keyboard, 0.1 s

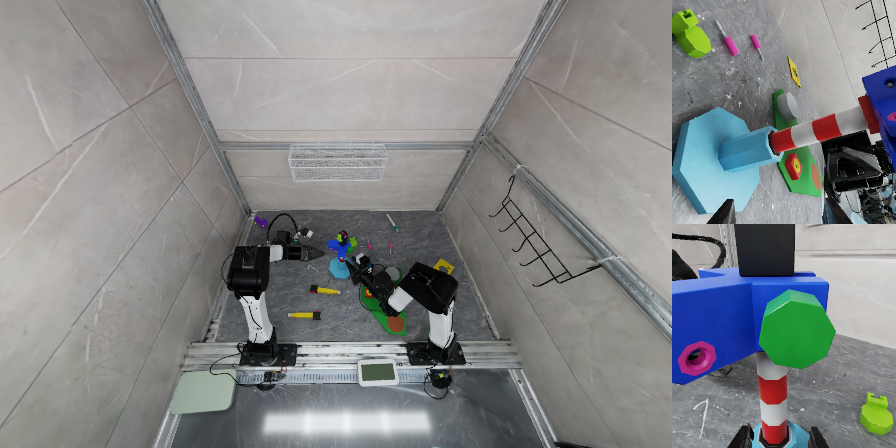R 65 780 450, -62 1 79, 79 0 62, 33. L -68 797 495, 98 20 9, 22 -86 -45, 48. Camera 910, 0 76 65, 100 0 0

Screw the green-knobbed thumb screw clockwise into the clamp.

R> x1
